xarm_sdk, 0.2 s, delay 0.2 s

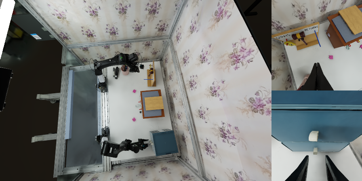R 446 -392 64, 92 3 -39, 3 -100 1, 38. L 425 303 288, 56 -25 -79, -40 -92 1, 0. Camera 352 -168 1279, 3 27 -96, 99 -11 0
right.set_servo_cartesian([445.8, -392.4, 63.8, 179.0, -67.0, 2.7])
right.set_gripper_position(367)
left.set_servo_cartesian([425.4, 302.7, 287.7, 179.6, -37.6, -23.5])
left.set_gripper_position(0)

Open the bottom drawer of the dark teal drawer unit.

right.set_servo_cartesian([461.3, -391.2, 47.0, 179.7, -65.7, 2.2])
right.set_gripper_position(363)
left.set_servo_cartesian([425.2, 302.7, 288.1, 179.7, -37.6, -23.5])
